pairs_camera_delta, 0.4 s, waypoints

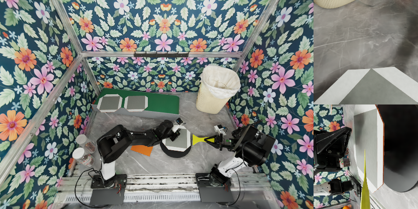R 306 221 808, -90 -2 44, 32 66 68, 7. L 148 169 875, 73 -5 68, 54 65 -53, 0. Camera 898, 1 -64 -77

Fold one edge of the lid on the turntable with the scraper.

R: position x=+2 y=+0 z=+2 rotation rx=+1.2 ry=+0.9 rz=-0.9 grip=-7 | L: position x=+3 y=-6 z=-3 rotation rx=+0.9 ry=+0.9 rz=+0.0
